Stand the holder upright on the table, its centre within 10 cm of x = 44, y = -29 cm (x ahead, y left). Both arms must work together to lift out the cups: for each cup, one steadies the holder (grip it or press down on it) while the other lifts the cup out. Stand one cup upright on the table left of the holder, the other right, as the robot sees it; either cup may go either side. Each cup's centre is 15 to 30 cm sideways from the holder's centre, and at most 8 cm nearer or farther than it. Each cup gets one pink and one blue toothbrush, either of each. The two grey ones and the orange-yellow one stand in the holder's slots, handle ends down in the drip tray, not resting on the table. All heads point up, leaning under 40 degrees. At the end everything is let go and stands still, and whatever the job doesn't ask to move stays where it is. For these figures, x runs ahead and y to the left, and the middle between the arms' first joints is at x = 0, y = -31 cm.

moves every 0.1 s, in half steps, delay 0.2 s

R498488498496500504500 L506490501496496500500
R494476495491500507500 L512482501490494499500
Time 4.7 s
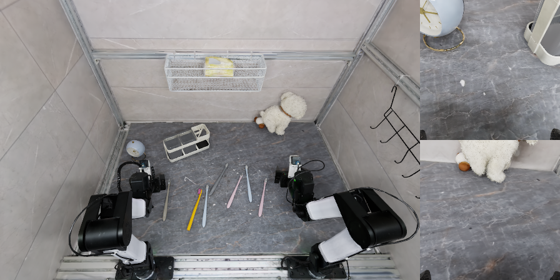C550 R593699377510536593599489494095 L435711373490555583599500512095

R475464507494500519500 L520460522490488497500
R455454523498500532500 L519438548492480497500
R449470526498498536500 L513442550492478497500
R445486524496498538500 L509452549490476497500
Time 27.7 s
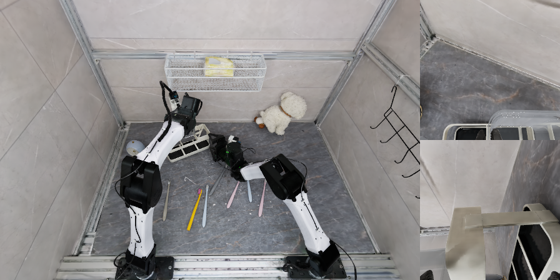C550 R503701417439512579507599491091 L466664420464558573590500544002

R523470472497496490500 L598492505500524502499
R516474484499496492500 L562488503500516500499
R523476478495494487500 L560488505498516500499
R531480471494492483500 L568490506498516502499
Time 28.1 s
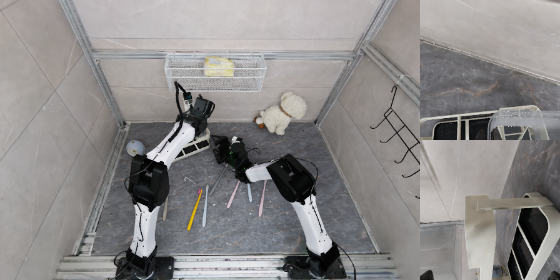C550 R506698411438517577512599488091 L480665421472558577594500534002

R542484462491492477500 L584492505498520502499
R539478478494494483500 L570498500496518504499
R545482477492494481460 L577500497496520504499
R550492469490494479460 L577498499496520502499
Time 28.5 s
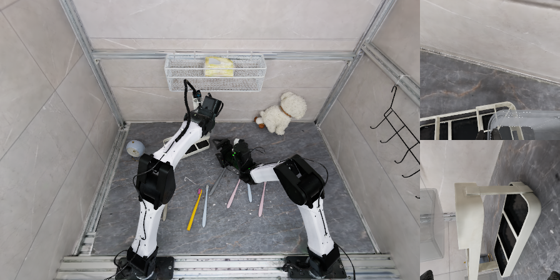C550 R509699404436527572522596483091 L491664423478557579596500528002

R559502458487492474460 L586492504496522502499
R548494469490494479476 L570494502496518502499
R548494469492494479486 L574502500498520502499
R550496465490494479500 L575512498498520502499
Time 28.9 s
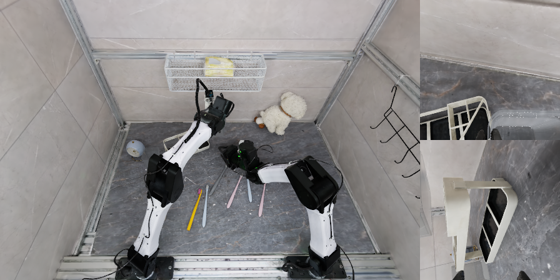C550 R516700399437538568533592478037 L503664424485557581598499519002

R559502456487492474500 L584514505500522500499
R550498465490494481500 L574512504500520500499
R550498465490494479500 L570526502500522500499
R553504460489492477500 L564536501500522500499
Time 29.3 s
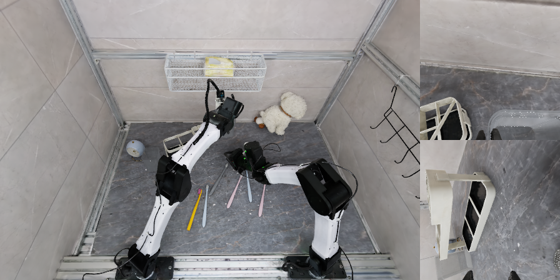C550 R523701392439549562544586475029 L515666425493556582600499510002

R562508451485492474500 L570546508502524498499
R552502464488494479500 L559544509502520498499
R555502460489494477500 L560558507502522500499
R557506454487492474500 L562564505502524502499
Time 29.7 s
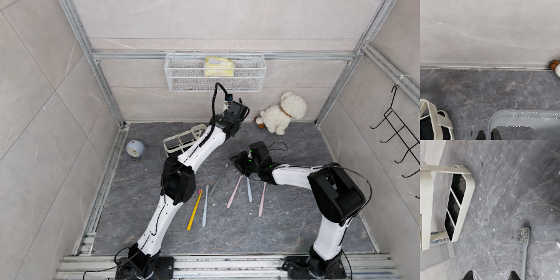C550 R530702386443560556554579472029 L524670426500556583600499501002

R564508447485492472500 L564562505502526500499
R573508442483490470500 L564560505502528498499
R575510438481490468500 L562562503502530498499
R569512441481490470500 L552550504502528498499
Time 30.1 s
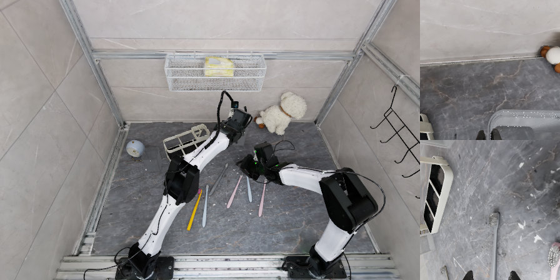C550 R537702379448569550565570470029 L531681426508557582600500491002

R571516438479490468500 L542546503502522498499
R576518434480490466500 L532542502504518498499
R571514440481492468500 L524536501502514498499
R577514438480492464500 L518532500502510500499
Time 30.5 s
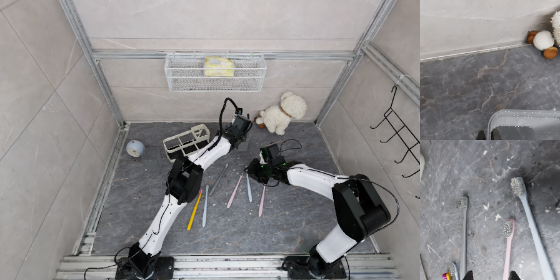C550 R546703371455580540575558469029 L537691426516558580598500481002

R582514437479492457500 L514526502502508498499
R581512439475490453500 L512518499502506498499
R577508444475490451500 L510514499
R563498461477490453500 L510506499
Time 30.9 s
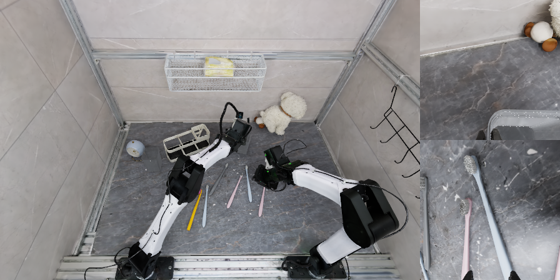C550 R555706361467590529586541469029 L538696426518558579597500477002

R551492476479490453500 L510502501
R534494488484492466500 L508506499498504500523
R523502491488496479500 L506508497498504502523
R517504490491500487500 L505492491496504504516
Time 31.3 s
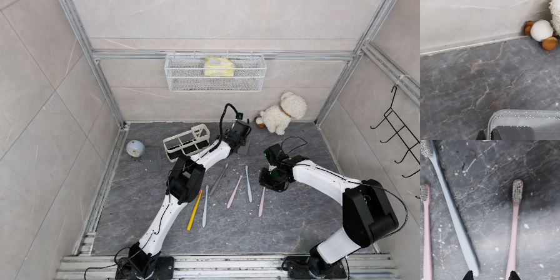C550 R562705357482596520593523471029 L538697426519558580597500477002

R515502494495502491500 L500478484491504505500
R510500497497502492500 L494458465483508508500
R510500499497502494500 L488436448475510509500
R510500499497502494500 L486434448477510509500
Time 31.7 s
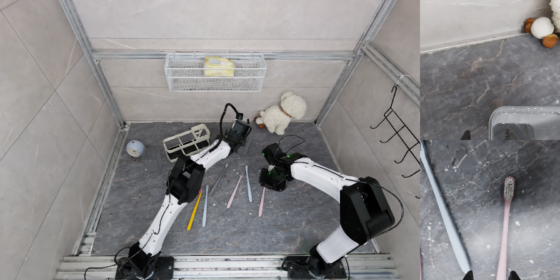C550 R564705356487598516595517473029 L538697426518559579597501477024

R510500499499502494500 L476434431475512507500
R508500501499502494500 L467438414473512507500
R506498501 L466448410473512507500
L464472407471512509505
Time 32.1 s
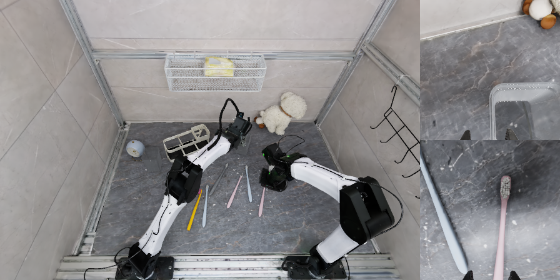C550 R564705356489598515595515473029 L536694419518570570596503473024

L462500405469514511505
L462518407466514512500
L464526409466514512500
L466524412467514510500
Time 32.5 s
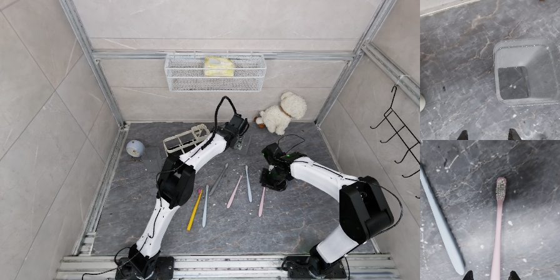C550 R565705356491598515595513473029 L531691409518577561595502469028

L465520414469512511500
L463518415469512511500
L464514422469512511500
L466512426471512511500
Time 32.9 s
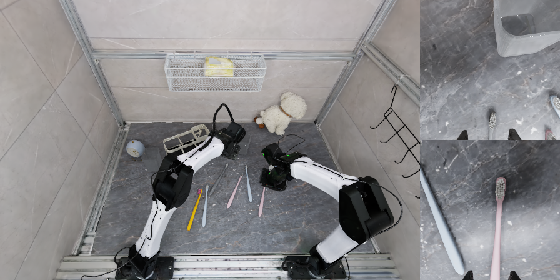C550 R565705356491598515595513473029 L525700395515589544593503463028

L472500443477510507500
L474496447477510507500
L477492451479508506500
L477492451477508507500
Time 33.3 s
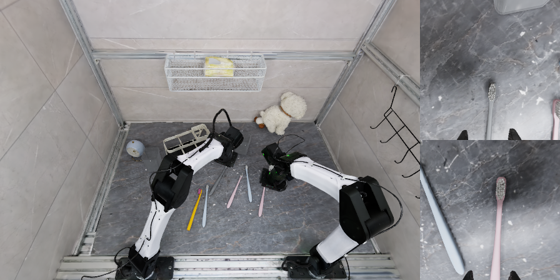C550 R565705356491598515595513473029 L522706387512594532591502458028

L479492455479508508500
L480490462481506506500
L483488470483506504500
L485490474481506506500
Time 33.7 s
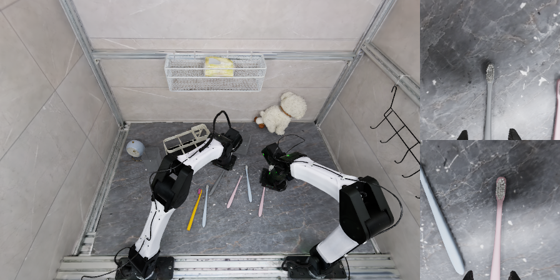C550 R565705356491598515595513473029 L520708382510596525590502456028

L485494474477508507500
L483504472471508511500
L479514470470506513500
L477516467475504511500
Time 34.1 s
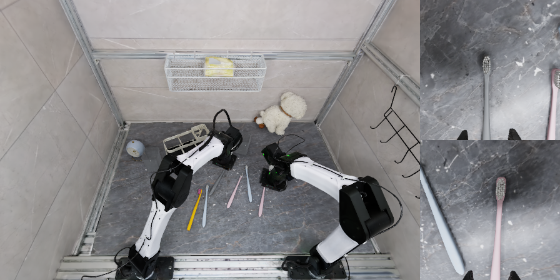C550 R565705356491598515595513473029 L520706381510598519588501453028

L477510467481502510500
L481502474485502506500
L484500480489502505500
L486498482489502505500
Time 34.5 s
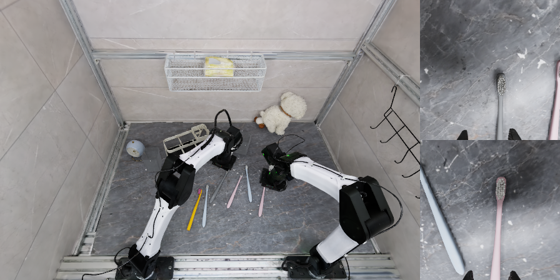C550 R565705356491598515595513473029 L519708379507599512587500451028

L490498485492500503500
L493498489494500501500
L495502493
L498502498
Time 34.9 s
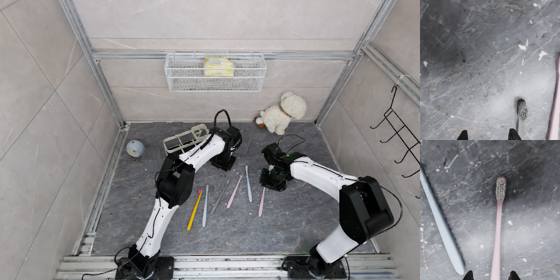C550 R565705356491598515595513473029 L518707378506599509587500451028

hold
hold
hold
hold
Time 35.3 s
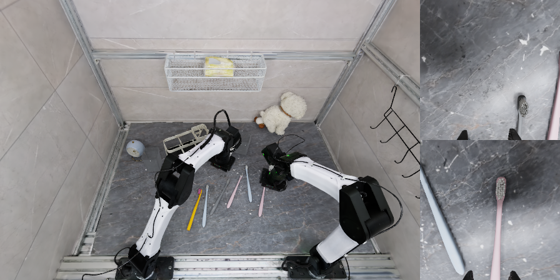C550 R565705356491598515595513473029 L517707377505600507587499451028

R500520504494502499500 L505502489502498498500
R501540508488502497500 L509502477504498496500
R501560508483502494500 L508504445504496496500
R505570509481504492500 L510490425507496493500
R505548507487504494500 L518466444513496489500
R505538507489504495500 L523456454516496486500
R505534507490504497500 L519466458515494488500
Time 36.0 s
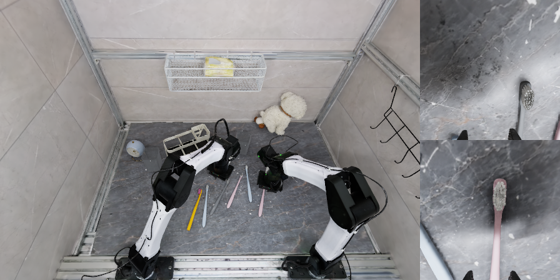C550 R565713356495600507596507472029 L515714369502600503587500451028

R505534507490504497500 L510480451509496491500
R508532501489502495500 L503484454507496493500
R510520499492502497500 L509498473504496496500
R508508499 L509514491502496500500
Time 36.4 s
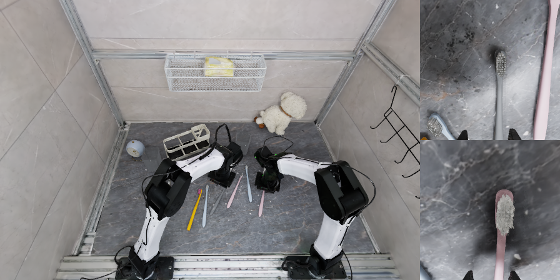C550 R564720357497600502596503471029 L517712359505600505587498451028

R510506497 L509530505500496504500
R511506495 L508550505495496508500
R511506495 L508556505493496509500
R511506495 L506548505493496507500
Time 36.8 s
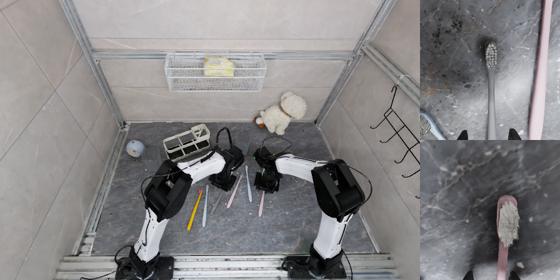C550 R564721358497600501596503471029 L517715357504600504587498451028

R511506495496502498472 L507528507
R509506493496502498472 L505516507500498502500
R507478495502500496490 L506506503
R506450497511498495495 L504506500
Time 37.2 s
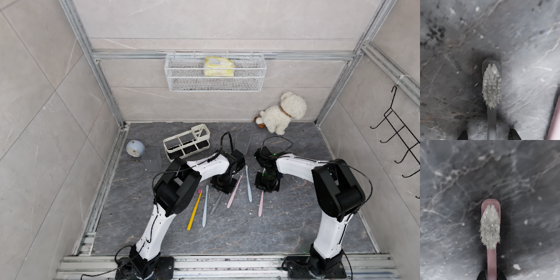C550 R565721358497600501595503470009 L518723357500600500587500451028

R505422509521496494495 L502506500
R502398520533494496495 L502506500
R501392528539494496495 L502506500
R494396538541492496495 L502506498
